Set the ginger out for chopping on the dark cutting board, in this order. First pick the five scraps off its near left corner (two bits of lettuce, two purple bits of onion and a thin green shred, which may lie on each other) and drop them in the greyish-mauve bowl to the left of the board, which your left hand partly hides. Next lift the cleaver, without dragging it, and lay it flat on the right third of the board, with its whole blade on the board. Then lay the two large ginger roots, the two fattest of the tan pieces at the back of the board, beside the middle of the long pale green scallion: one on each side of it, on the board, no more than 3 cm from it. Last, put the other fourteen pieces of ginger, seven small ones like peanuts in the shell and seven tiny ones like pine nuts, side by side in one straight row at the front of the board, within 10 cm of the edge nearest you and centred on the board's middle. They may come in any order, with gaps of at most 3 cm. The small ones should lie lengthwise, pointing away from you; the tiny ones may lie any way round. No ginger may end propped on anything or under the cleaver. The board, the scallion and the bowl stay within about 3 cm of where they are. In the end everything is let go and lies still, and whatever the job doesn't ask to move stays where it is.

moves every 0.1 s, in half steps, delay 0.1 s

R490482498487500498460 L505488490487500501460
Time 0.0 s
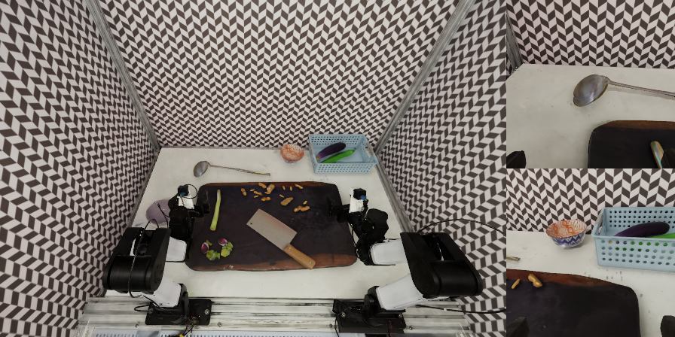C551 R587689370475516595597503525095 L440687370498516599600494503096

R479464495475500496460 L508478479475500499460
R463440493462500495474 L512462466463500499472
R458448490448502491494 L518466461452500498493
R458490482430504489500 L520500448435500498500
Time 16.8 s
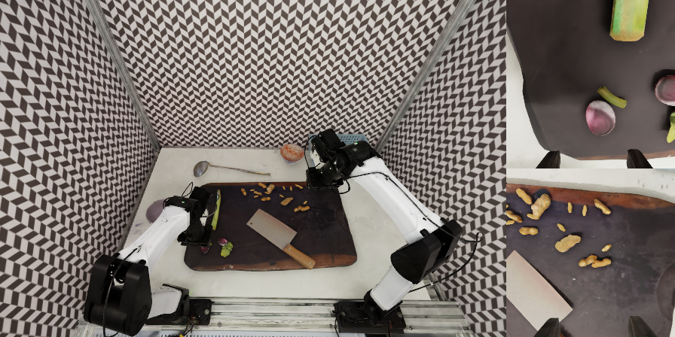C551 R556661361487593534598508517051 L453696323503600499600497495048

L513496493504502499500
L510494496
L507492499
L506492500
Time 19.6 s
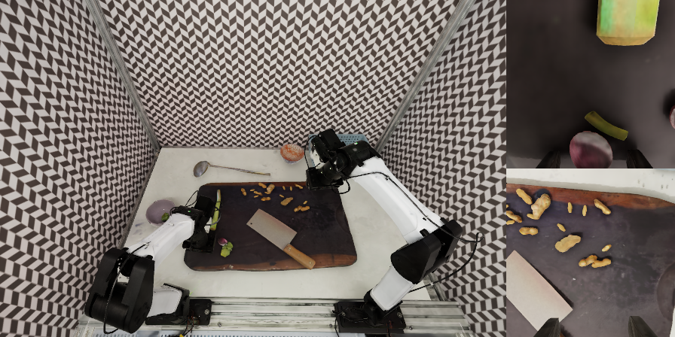C551 R556661361487593534598508517051 L454706321504600501600496493047

hold
hold
hold
L500500500500500500460
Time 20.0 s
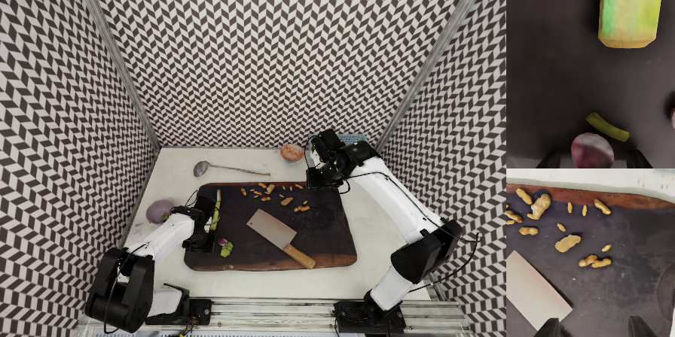C551 R556661361487593534598508517051 L454706322504600501600496493047

L500500500500500500460
L500500500500500500472
L500500500500500500478
L500500500500500500478
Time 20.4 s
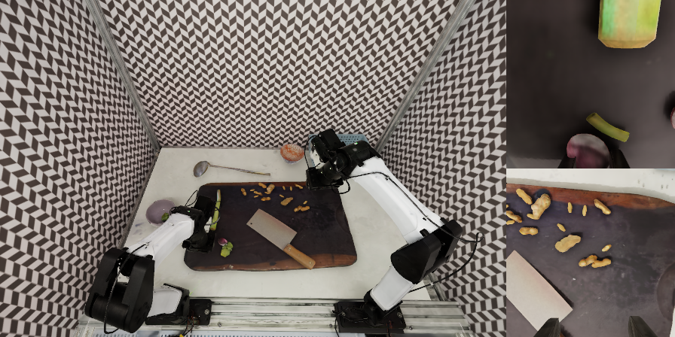C551 R556661361487593534598508517051 L454706322504600501600496493023

L500500500500500500478
L500490500
L500482500
L500460500
L500440500
L487430515503494500490
L470434523503486500490
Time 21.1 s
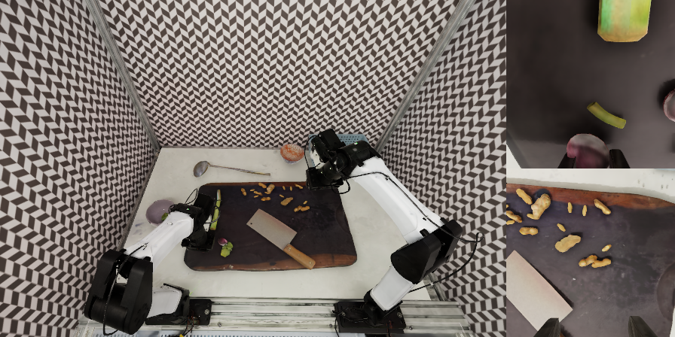C551 R556661361487593534598508517051 L454702322504600501600497493023

L449444531500482500490
L441450536499482501490
L442458538497488500490
L442464541497490500490
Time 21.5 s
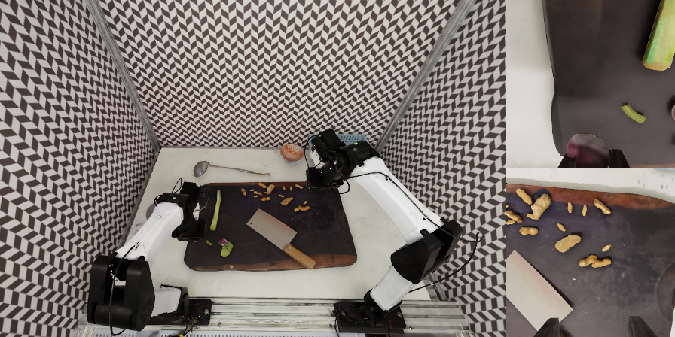C551 R556661361487593534598508517051 L446694328503600503600497505023

L439468543497490500490
L446472542497490500490
L446476545500490500490
L443480548500488500490
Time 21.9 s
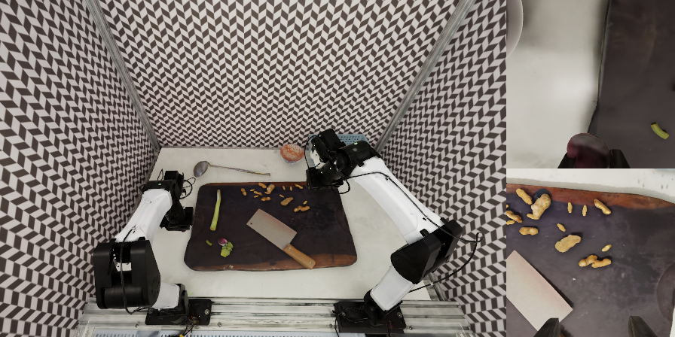C551 R556661361487593534598508517051 L436691336503600502599497514023

L446482545500488500490
L443488548500486500490
L442492549501486499490
L446494545501488499490
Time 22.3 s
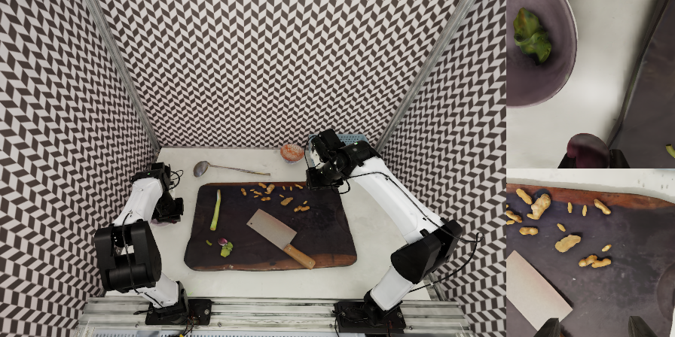C551 R556661361487593534598508517051 L426690343502600502597497523023

L443502548501486499490
L442506552501486499490
L445508552503486500490
L446514551503484500490
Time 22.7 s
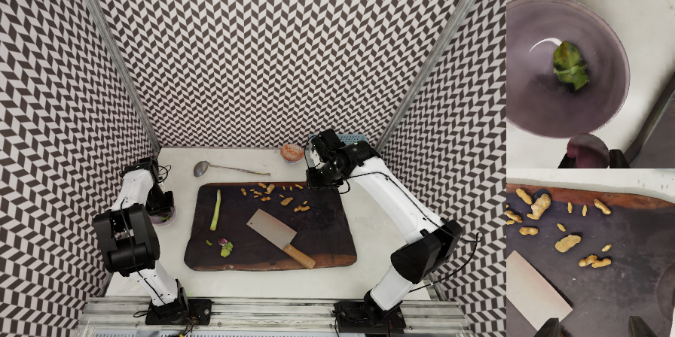C551 R556661361487593534598508517051 L416692350502600501595498531023

L450520549504484502490
L465522541506488500490
L481524529506492500490
L494510520506494500524
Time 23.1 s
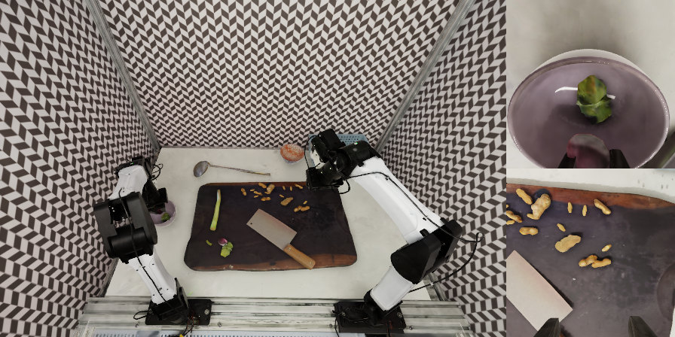C551 R556661361487593534598508517051 L409697355502600500593498537023

L498502516504496502524
L500502508503496500521
L501502507
L501502507
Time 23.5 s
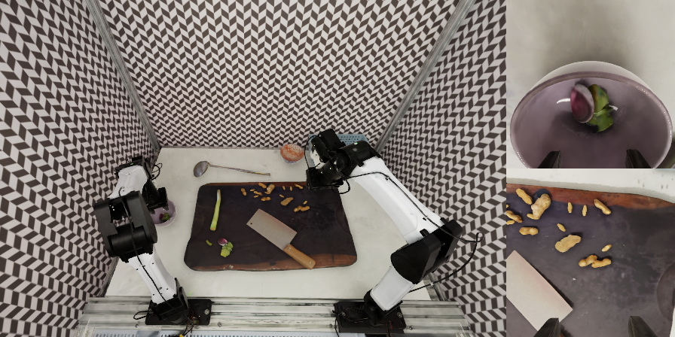C551 R556661361487593534598508517051 L409697356502600502593498538046

L501502504
L521492494501490499481
L540480481501482499481
L563474465501478499489
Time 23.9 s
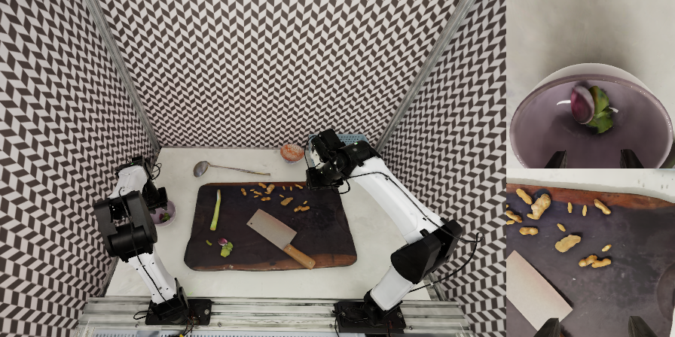C551 R556661361487593534598508517051 L409698356502600502591498541033

L579462459503478500500
L585456456504478502500
L559466467503482500500
L558478459501480499500
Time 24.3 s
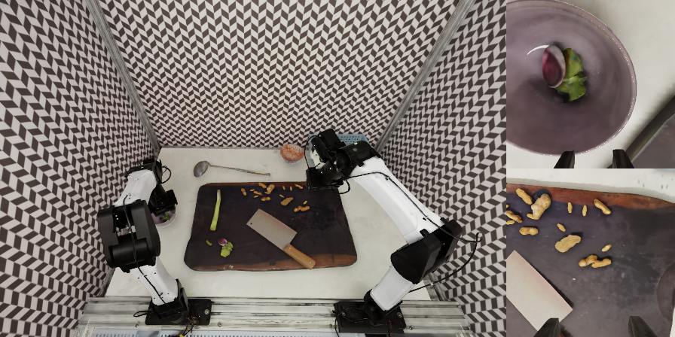C551 R556661361487593534598508517051 L420695351502600503587497549027

L564486454500478500500
L578486446500476500500
L585484450503476500500
L582488450503474500500
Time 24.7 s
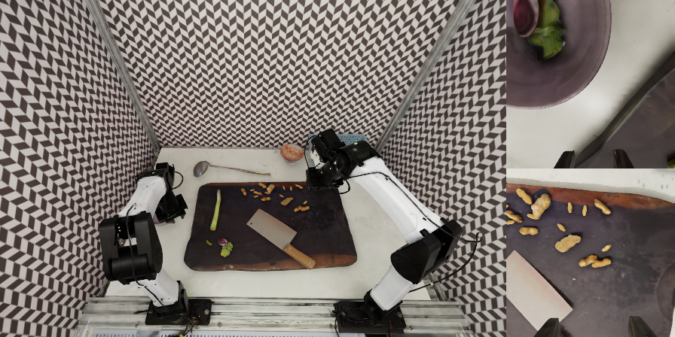C551 R556661361487593534598508517051 L431694344502600502583498556027

L580494447501472499500
L578500449501470499500
L571504453503472500500
L562506461503474500500
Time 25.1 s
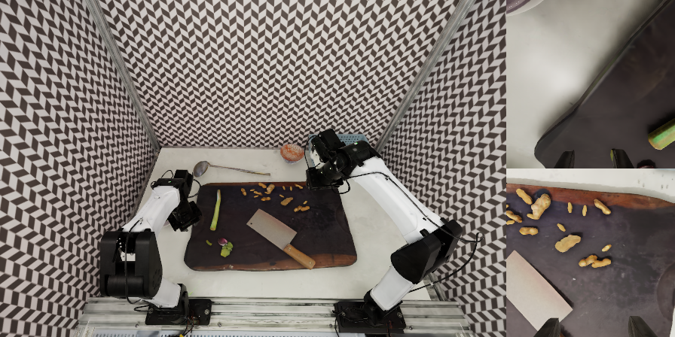C551 R556661361487593534598508517051 L444694337502600501577498564027

L552504468504476499500
L532500481504480499500
L526502484504484499500
L523502487504486499500
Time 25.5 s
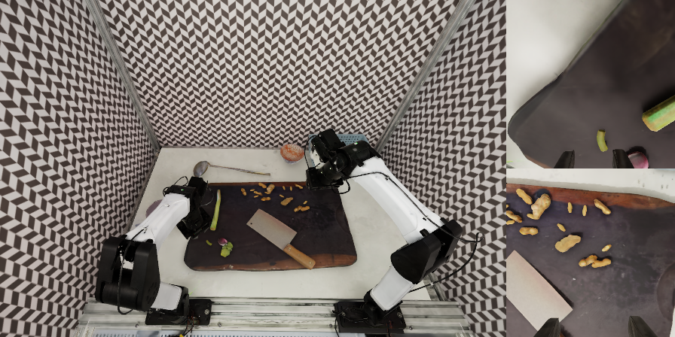C551 R556661361487593534598508517051 L452696332501600501570498571027

L525504482503488500500
L522502485503490500500
L519500488504492499500
L516500488504492499500
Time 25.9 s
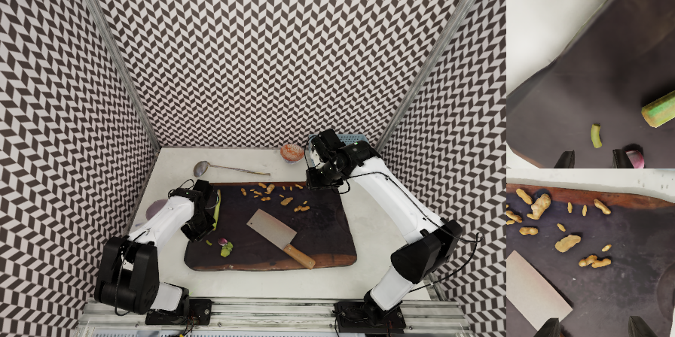C551 R556661361487593534598508517051 L455697330501600501566498575027

L517500486503494500500
L517500486503494500500
L512498489
L506498492
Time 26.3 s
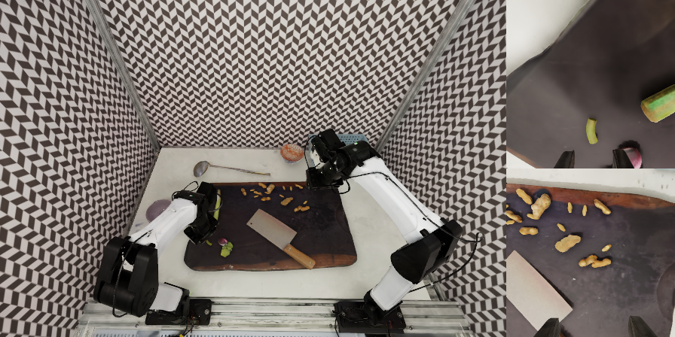C551 R556661361487593534598508517051 L458698329501600502564498577027

L503494494
L503494494
L502494493
L502494493
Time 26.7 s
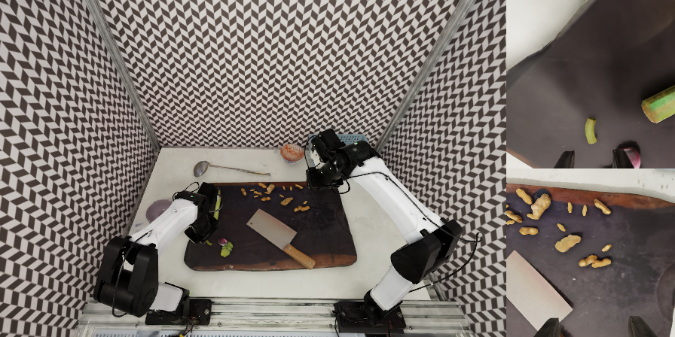C551 R556661361487593534598508517051 L458699329501600502563498578027

L500496494
L500498494
L499500496
L497500497
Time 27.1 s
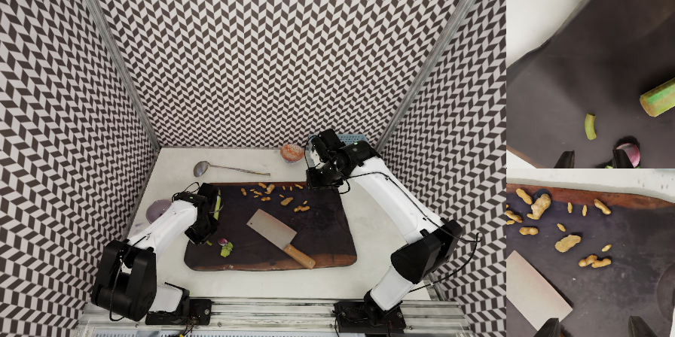C551 R556661361487593534598508517051 L459698329502600503563496577027

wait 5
L499506496500496500500
L502514493500494500500
L503522494500490500500
L504524502503490500500
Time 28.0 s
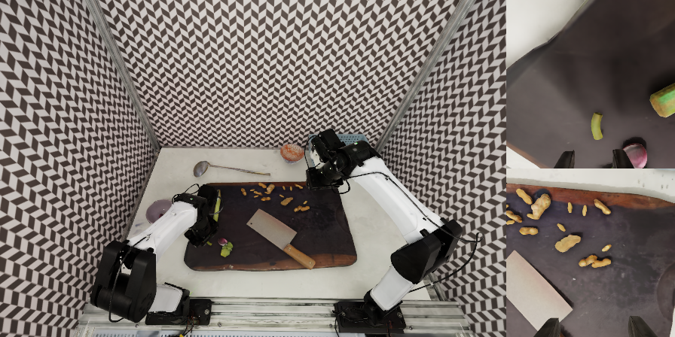C551 R556661361487593534598508517051 L458699327501600502562498578027

L507524510504492499500
L507524513504494499500
L507524513
L505524511
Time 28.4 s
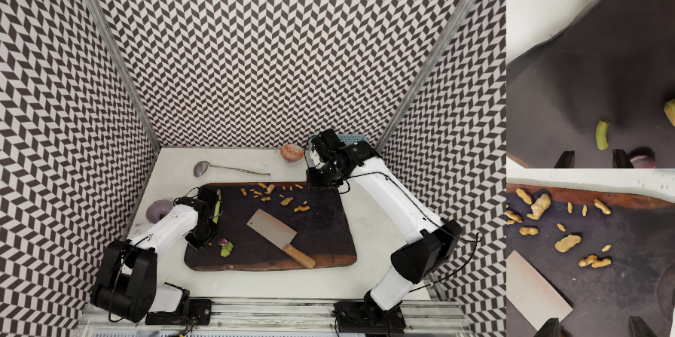C551 R556661361487593534598508517051 L459702326501600502559498581027

L504526510
L504526510
L505522509
L504516510
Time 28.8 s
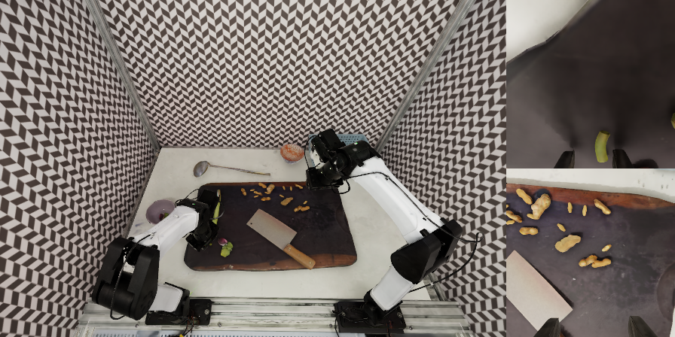C551 R556661361487593534598508517050 L459705326501600502559497581027

L504510510
L504508507
L504508507
L503508506
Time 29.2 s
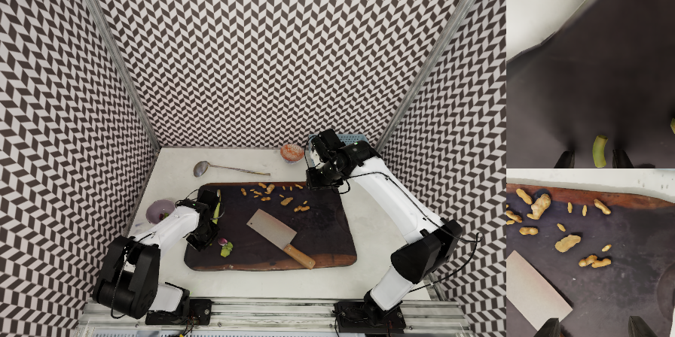C551 R556661361487593534598508517050 L459705327501600503559497581027

L503508506
L503504503
hold
hold
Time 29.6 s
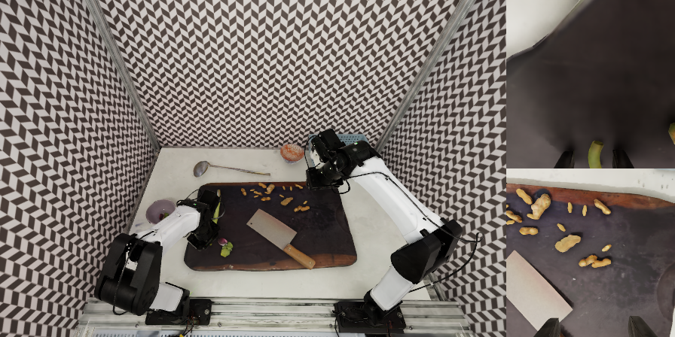C551 R556661361487593534598508517050 L459706327501600503559497581027

hold
hold
L499500499500500500473
L500500500500500500473
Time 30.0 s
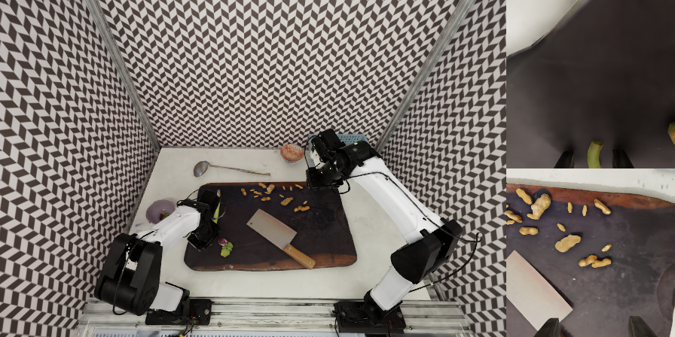C551 R556661361487593534598508517050 L459706327501600503559497581019

L500500500500500500490
L500498500500500500494
L500498500500500500494
L500500500500500500494
L500490500
L500482500
L500460500
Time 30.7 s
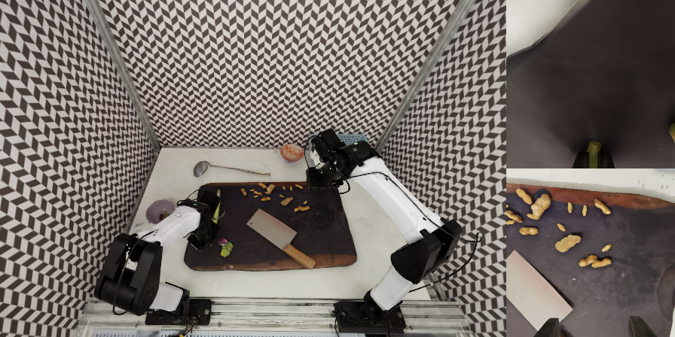C551 R556661361487593534598508517050 L459706327501600503559497581007

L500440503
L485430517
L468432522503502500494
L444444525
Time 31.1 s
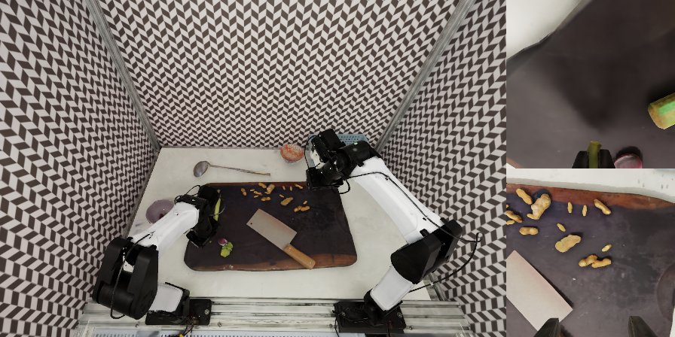C551 R556661361487593534598508517050 L459701328501600503559496581007

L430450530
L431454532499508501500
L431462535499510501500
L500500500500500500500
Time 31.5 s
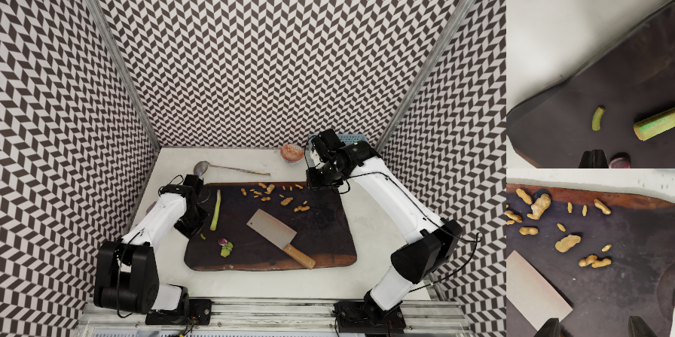C551 R556661361487593534598508517050 L449693335501600505556495583000

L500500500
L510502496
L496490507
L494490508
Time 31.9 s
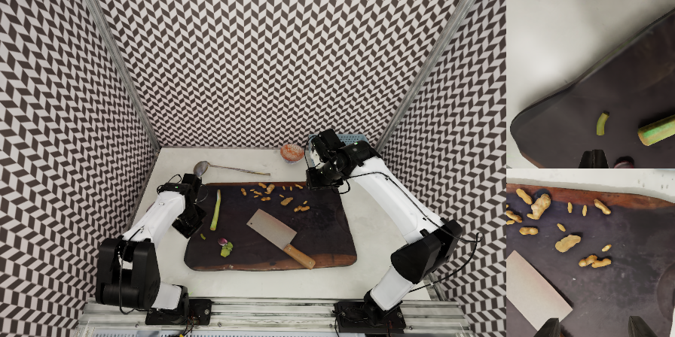C551 R556661361487593534598508517050 L448694334500600503557497582000

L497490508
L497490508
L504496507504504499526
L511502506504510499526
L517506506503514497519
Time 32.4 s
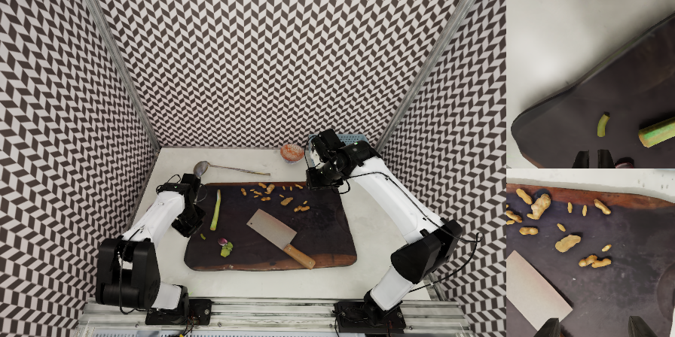C551 R556661361487593534598508517050 L448694334500600503557497582016

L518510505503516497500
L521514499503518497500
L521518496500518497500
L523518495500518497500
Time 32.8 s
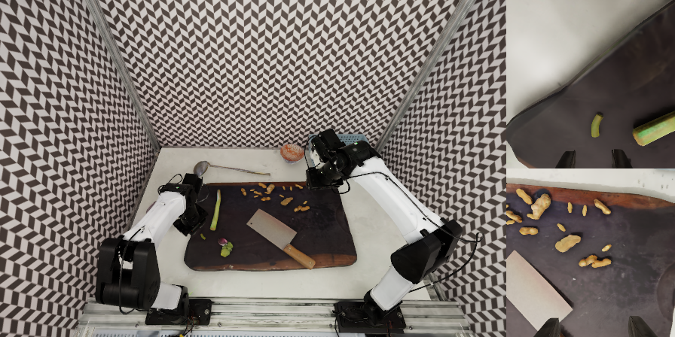C551 R556661361487593534598508517050 L449695335501600505561496579026

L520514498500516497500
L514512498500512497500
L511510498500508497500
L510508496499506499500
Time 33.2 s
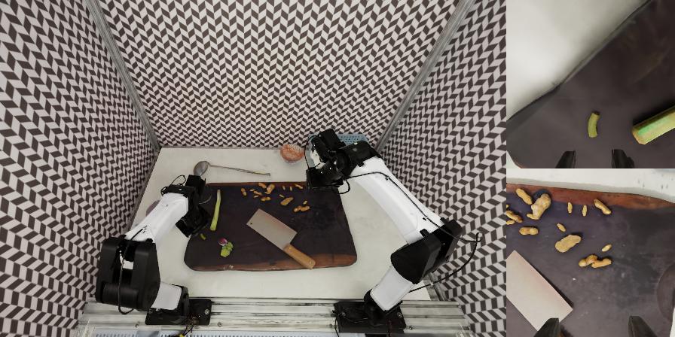C551 R556661361487593534598508517050 L451696335501600506564495576026

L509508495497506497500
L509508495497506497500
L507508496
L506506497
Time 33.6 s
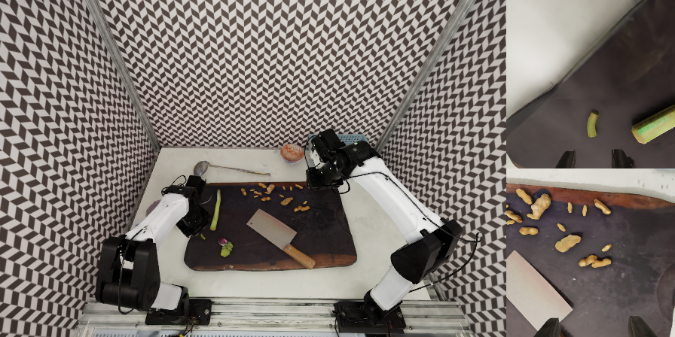C551 R556661361487593534598508517050 L451696335502600505565495575026

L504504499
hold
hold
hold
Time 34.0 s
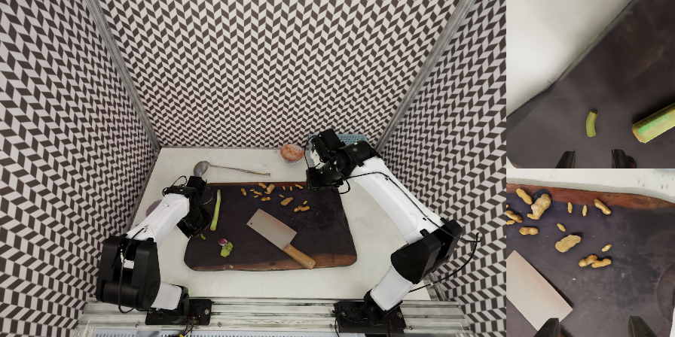C551 R556661361487593534598508517050 L452697335502600505566495575026

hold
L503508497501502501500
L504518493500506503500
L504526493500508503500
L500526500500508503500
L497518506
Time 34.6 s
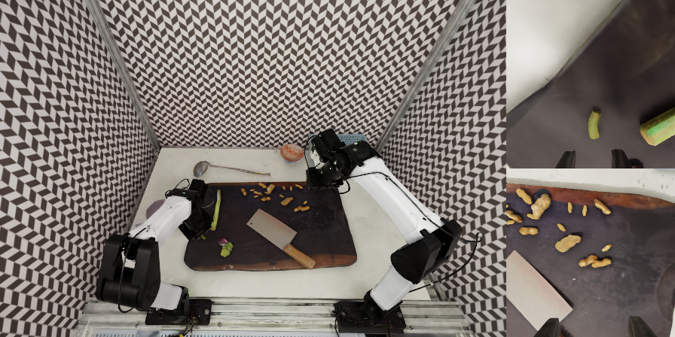C551 R556661361487593534598508517050 L453700333502600503569496573026

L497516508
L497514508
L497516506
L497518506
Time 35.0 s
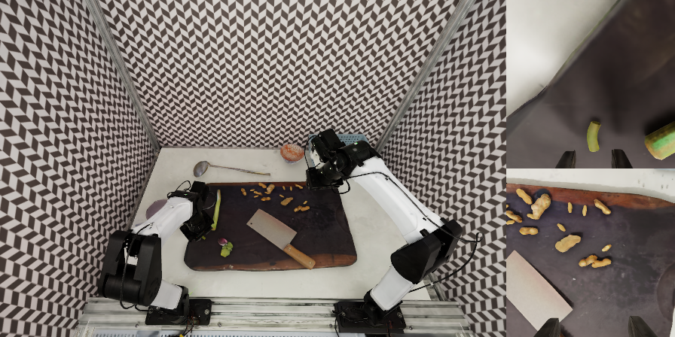C551 R556661361487593534598508517050 L453703333502600503570496571026

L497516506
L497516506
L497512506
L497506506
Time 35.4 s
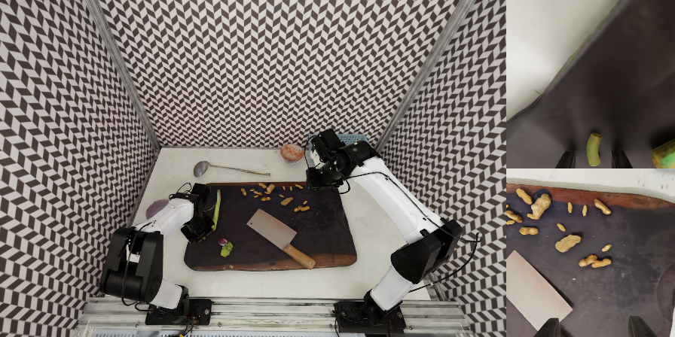C551 R556661361487593534598508517050 L453706333502600503570496571026

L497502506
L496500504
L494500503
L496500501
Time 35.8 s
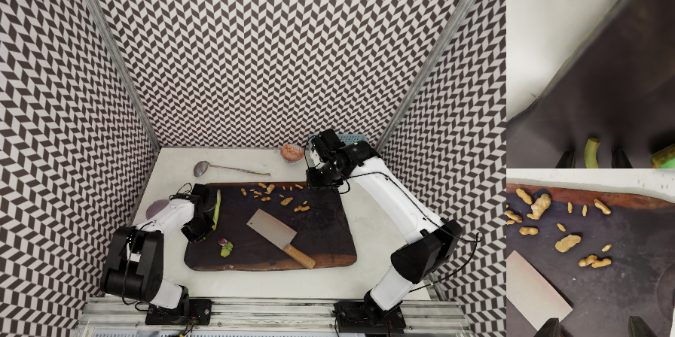C551 R556661361487593534598508517050 L453706333503600504570496571026

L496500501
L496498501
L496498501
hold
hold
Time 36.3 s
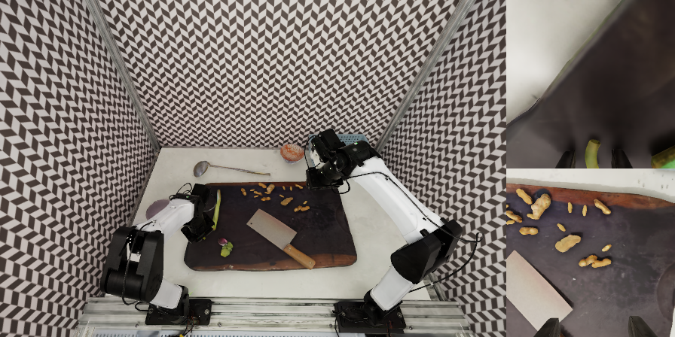C551 R556661361487593534598508517050 L453706334502600504570496571026

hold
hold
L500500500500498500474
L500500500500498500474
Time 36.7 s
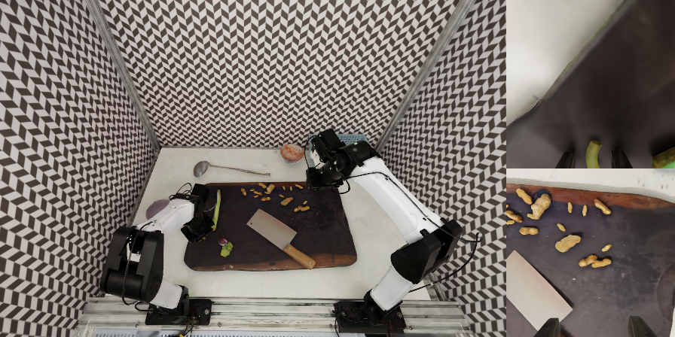C551 R556661361487593534598508517050 L453706334501600504570496571019

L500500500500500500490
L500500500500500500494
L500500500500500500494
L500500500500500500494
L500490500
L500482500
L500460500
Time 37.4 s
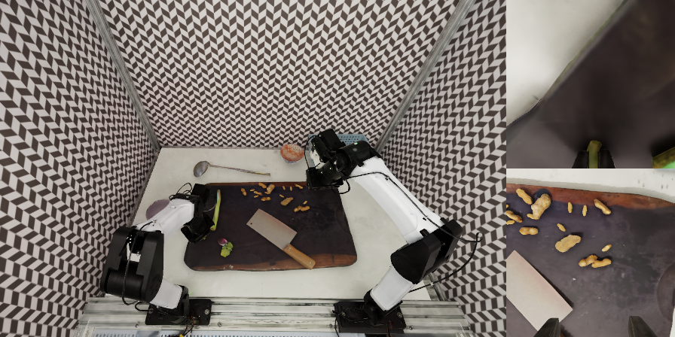C551 R556661361487593534598508517050 L453706333501600504570496571007

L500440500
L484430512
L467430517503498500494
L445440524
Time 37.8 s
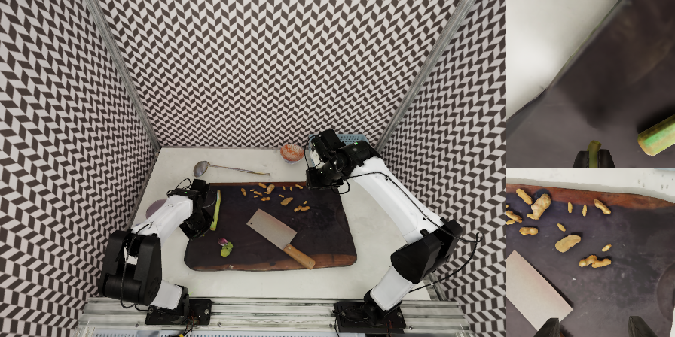C551 R556661361487593534598508517050 L452700335501600504570496571007

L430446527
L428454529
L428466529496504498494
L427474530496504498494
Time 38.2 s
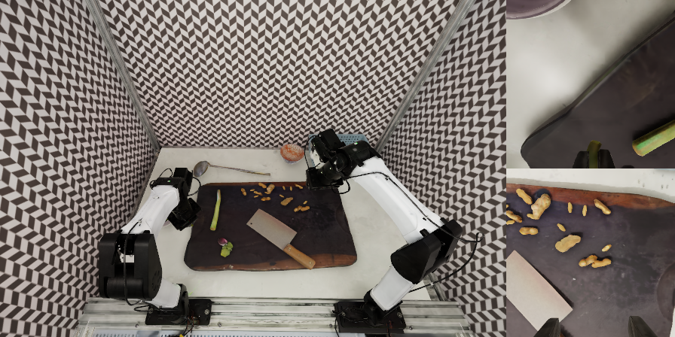C551 R556661361487593534598508517050 L441692341501600506567495574007

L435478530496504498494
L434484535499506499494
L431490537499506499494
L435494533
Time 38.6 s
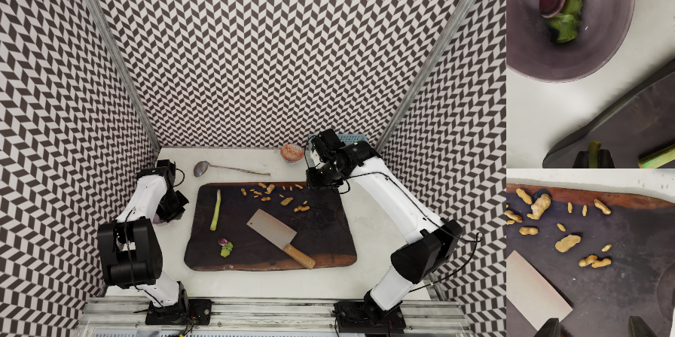C551 R556661361487593534598508517050 L430689346500600504567497574007

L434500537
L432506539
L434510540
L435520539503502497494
